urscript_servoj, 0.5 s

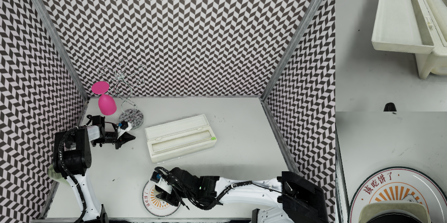R joints 70 86 45 -3 -3 -1, 130 72 104, 20 68 -71, 95 -30 -2, 49. L joints 10 117 69 -28 63 75, 401 222 64, 24 -86 -45, -96 -28 2, 0. Camera -103 34 888, 64 1 -77, 0 -100 -1
servoj([1.2211, 1.4950, 0.7808, -0.0535, -0.0501, -0.0249]) # right
rq_move(124) # right
servoj([0.1717, 2.0500, 1.1959, -0.4890, 1.0993, 1.3131]) # left
rq_move(255) # left

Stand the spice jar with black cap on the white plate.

servoj([1.2227, 1.5644, 0.7012, 0.0828, -0.0052, -0.0031]) # right
rq_move(138) # right
